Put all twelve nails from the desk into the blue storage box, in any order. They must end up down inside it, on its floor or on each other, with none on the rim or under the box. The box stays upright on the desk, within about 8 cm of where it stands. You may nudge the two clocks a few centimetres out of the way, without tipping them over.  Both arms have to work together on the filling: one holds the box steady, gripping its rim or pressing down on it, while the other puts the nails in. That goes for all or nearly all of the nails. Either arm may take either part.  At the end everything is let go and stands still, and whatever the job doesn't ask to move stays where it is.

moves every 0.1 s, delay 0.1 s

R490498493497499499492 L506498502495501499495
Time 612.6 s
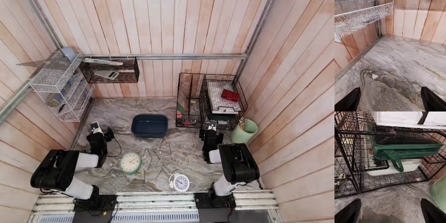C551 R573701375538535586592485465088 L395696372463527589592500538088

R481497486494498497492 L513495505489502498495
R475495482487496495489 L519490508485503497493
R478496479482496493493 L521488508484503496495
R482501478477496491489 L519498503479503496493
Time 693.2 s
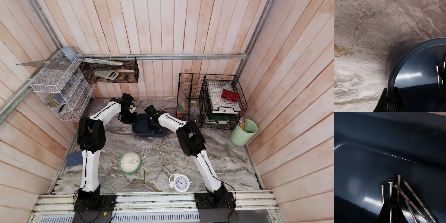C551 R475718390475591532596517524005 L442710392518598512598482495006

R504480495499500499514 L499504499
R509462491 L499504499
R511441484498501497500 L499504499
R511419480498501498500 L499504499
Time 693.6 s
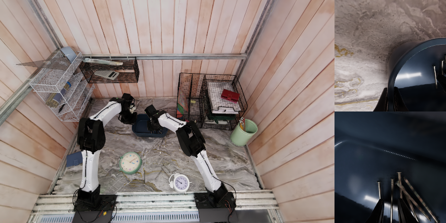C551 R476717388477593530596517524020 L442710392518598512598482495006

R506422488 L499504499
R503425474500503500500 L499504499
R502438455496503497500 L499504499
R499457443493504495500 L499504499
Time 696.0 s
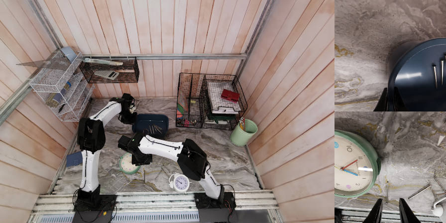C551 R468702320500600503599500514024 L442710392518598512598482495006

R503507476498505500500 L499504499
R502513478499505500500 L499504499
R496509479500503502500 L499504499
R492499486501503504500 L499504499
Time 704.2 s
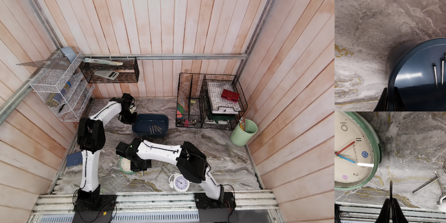C551 R468704316501600501599499515003 L442710392518598512598482495006

R510493540505487503499 L499504498
R509491540506484503499 L499504499
R509488542507482504499 L499504498
R505488533506485504499 L499504498
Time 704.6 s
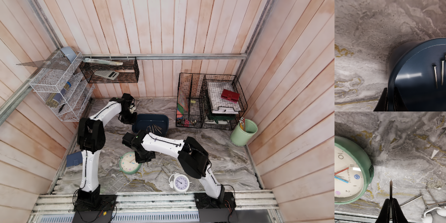C551 R472704328500600504597499524003 L442710392518598512598482495006

R504485535507484505499 L499504498
R503483538507483505499 L499504498
R503480543508482506499 L499504499
R501481536508485506499 L499504498
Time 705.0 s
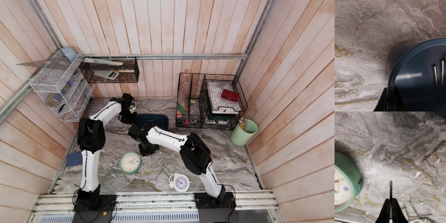C551 R476703339498600508593499537003 L442710392518598512598482495006

R503483537508485505499 L499504499
R503484538508483504499 L499504498
R503482544509482505499 L499504499
R501485536508485504499 L499504498
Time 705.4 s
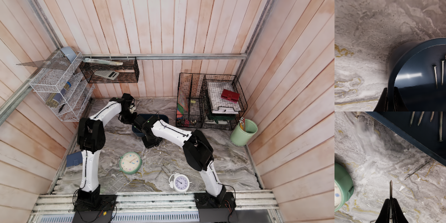C551 R479700350494599513588499548003 L442710392518598512598482495006

R503489537507485503499 L499504498
R503491538507483502499 L499504498
R502491544508482502499 L499504498
R500496535506485502499 L499504498
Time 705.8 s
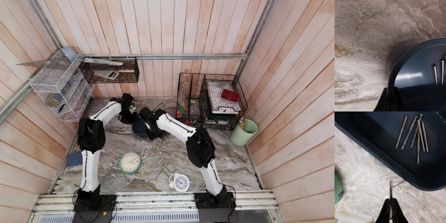C551 R482696362490598519581497559003 L442710392518598512598482495006

R502501536506485502499 L499504498
R501505538506483501499 L499504498
R500505544507482502499 L499504498
R497504536506485503499 L499504498
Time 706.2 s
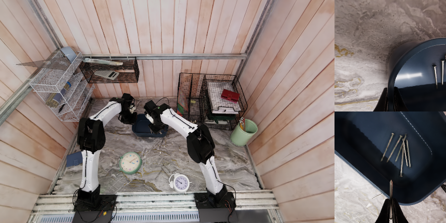C551 R485695374489597523573492568003 L442710392518598512598482495006

R496514531505488503499 L499504498
R492524526504489503499 L499504498
R489531526503490504499 L499504499
R489529522502492504499 L499504499
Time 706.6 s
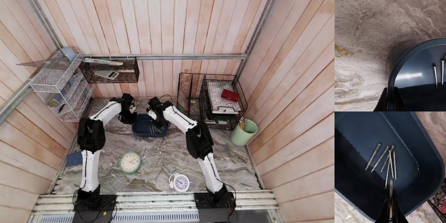C551 R488700383487596527566488574003 L442710392518598512598482495006

R489527516502494504499 L499504499
R491522512502496504499 L499504499
R490522508501497504499 L499504498
R491523506500498504499 L499504498
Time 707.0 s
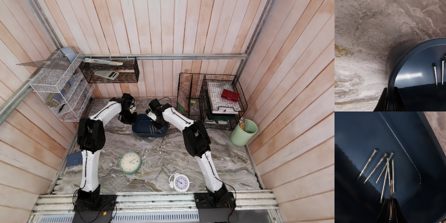C551 R486707388486595528563487577003 L442710392518598512598482495006

R492522505499498503499 L499504498
R493520504499498503499 L499504498
R493518504499498503499 L499504498
R493517503499498503499 L499504499
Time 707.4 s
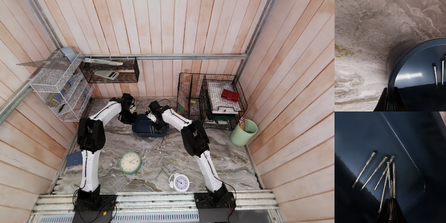C551 R486711389486595528563486577003 L442710392518598512598482495006

R494517503499498503499 L499504498
R494517502499499503499 L499504498
R495515501498499503499 L499504499
R495512501498499503499 L499504499
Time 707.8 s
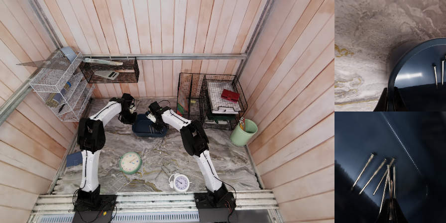C551 R485713389485595529562486577003 L442710392518598512598482495006

R495510501498499503499 L499504498
R495509501499499503499 L499504498
R495509501499499503499 L499504499
R495509501498499503499 L499504498
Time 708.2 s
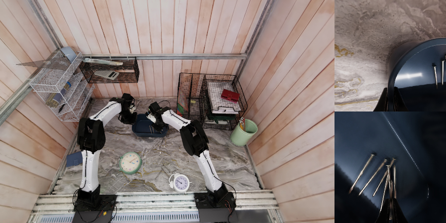C551 R485714389485595529562486577003 L442710392518598512598482495006

R496508500498499503499 L499504499
R498506499 L499504499
R498501500 L499504498
R499501499 L499504498
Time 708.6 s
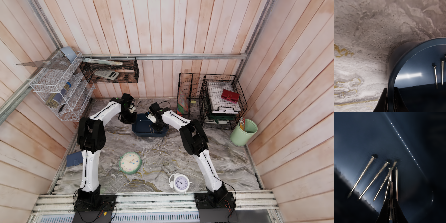C551 R484716390483595528562489577003 L442710392518598512598482495006

R499501499 L499504498
R500502498 L499504498
L499504498
L499504498
R500500499500500499519 L499504498
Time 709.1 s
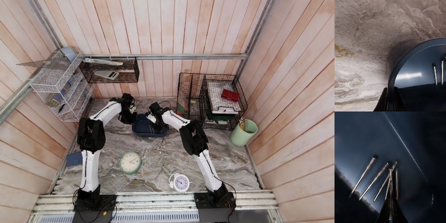C551 R484716390482594528562489577003 L442710392518598512598482495006

R500498498500499499519 L499504498
R502479496500500499515 L499504498
R505459494 L499504498
R506443489500497498500 L499504498
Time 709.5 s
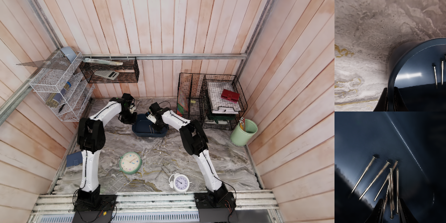C551 R485716389483595526562490578021 L442710392518598512598482495006

R505427488502494499500 L499504498
R505425481503487497500 L499504498
R506431474504481495500 L499504498
R506446465503477492500 L499504498
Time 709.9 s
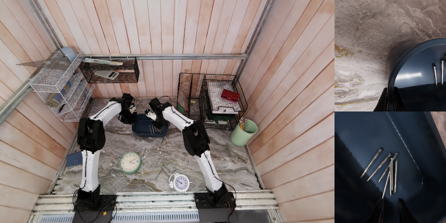C551 R486704386484596524557489582021 L442710392518598512598482495006

R504458458502474490500 L499504498
R504470455501473490500 L499504498
R506478454501473489500 L499504498
R508483455501473490500 L499504498
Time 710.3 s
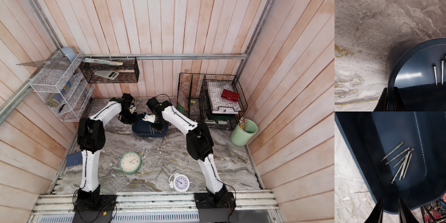C551 R485696375485597520534486593021 L442710392518598512598482495006

R507484457502473491500 L499504498
R506484458503472491500 L499504498
R505484459503472492500 L499504498
R505485460503472493500 L499504498
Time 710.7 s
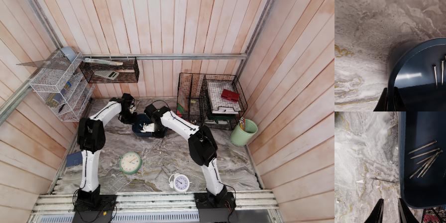C551 R486697362489598513506487599021 L442710392518598512598482495006

R506486460503473493500 L499504498
R507487460502473493500 L499504498
R506487461502473494500 L499504498
R506487461502472494500 L499504498
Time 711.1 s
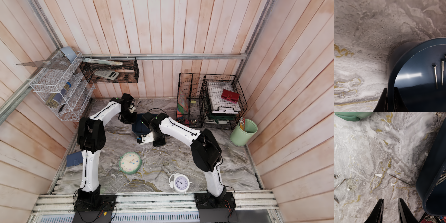C551 R486698349492599509478489597021 L442710392518598512598482495006

R506488460501472494500 L499504498
R506488460501472495500 L499504498
R507489459500473495500 L499504498
R509490459499473495500 L499504498
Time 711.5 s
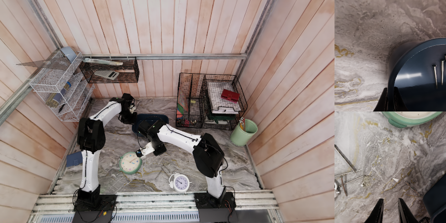C551 R485699336495600506452493587021 L442710392518598512598482495006

R508491459499473495500 L499504498
R508497460498472495500 L499504498
R508501461497472495500 L499504498
R508510466498478497500 L499504498
